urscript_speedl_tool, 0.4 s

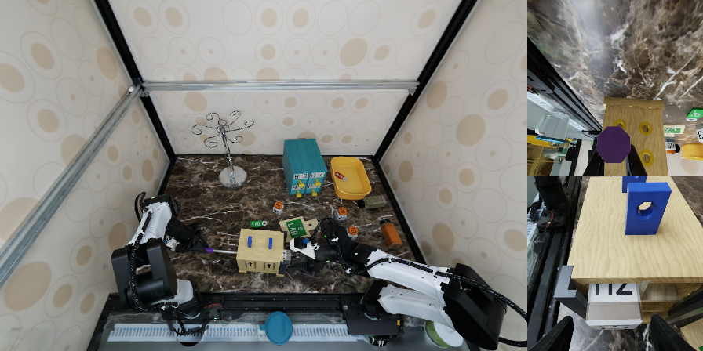R 103 775 276, -86 51 5, 8 3 100, 66. L -209 763 305, 53 84 -14, 10 10 99, 17. Camera 883, 0 76 65, 100 -1 0

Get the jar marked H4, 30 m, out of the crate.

speedl(in_tool([-0.001, 0.000, -0.002, 0.01, 0.00, -0.01]), a=5) # right
rq_move(90) # right
speedl(in_tool([0.000, 0.000, 0.000, 0.00, 0.00, 0.00]), a=5) # left
rq_move(255) # left
